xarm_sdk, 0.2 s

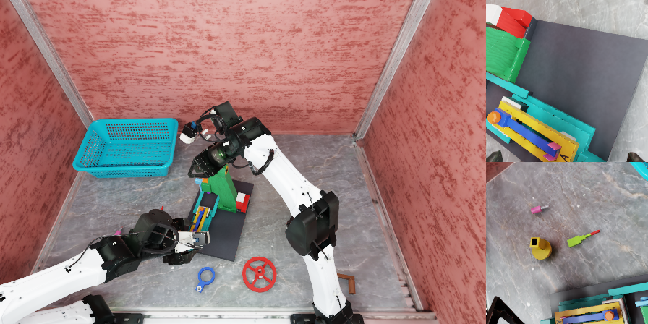R 349 64 259, 0 71 -70, 85 -38 -38, 26. L 212 74 122, 47 -55 -69, -87 -16 -47, 74. Camera -123 -66 882, 63 -1 -78, 0 -100 1
right.set_servo_cartesian([348.8, 64.4, 259.1, -151.6, -37.2, 48.0])
right.set_gripper_position(234)
left.set_servo_cartesian([211.9, 74.4, 121.6, -145.9, -33.3, -100.0])
left.set_gripper_position(654)

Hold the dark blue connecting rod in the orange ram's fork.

right.set_servo_cartesian([312.4, 84.4, 247.0, -140.0, -30.0, 38.2])
right.set_gripper_position(232)
left.set_servo_cartesian([192.5, 74.2, 106.2, -158.1, -29.4, -83.5])
left.set_gripper_position(658)
